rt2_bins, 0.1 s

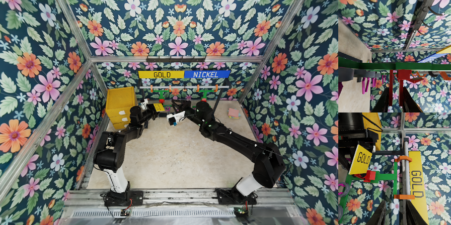R 396 34 338, 69 73 -4, 4 2 100, 30. L 467 108 242, 64 -76 4, -5 0 100, 16. Camera -117 68 886, 63 -1 -77, -1 -100 0

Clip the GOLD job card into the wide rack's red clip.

0 128 128 128 128 128 128 168 128 128 128 128 128 128 250
